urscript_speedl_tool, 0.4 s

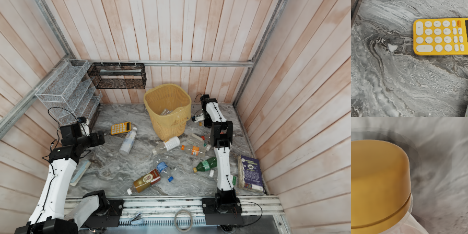R 252 848 663, 25 95 17, -3 -17 98, 90. L -430 657 410, -16 68 72, 98 -1 22, 94. Camera 882, 1 77 64, 100 -1 0

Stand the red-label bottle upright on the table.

speedl(in_tool([-0.001, 0.004, 0.001, -0.02, 0.00, 0.00]), a=5) # right
rq_move(52) # right
speedl(in_tool([0.000, 0.000, 0.000, 0.00, 0.00, 0.00]), a=5) # left
rq_move(1) # left
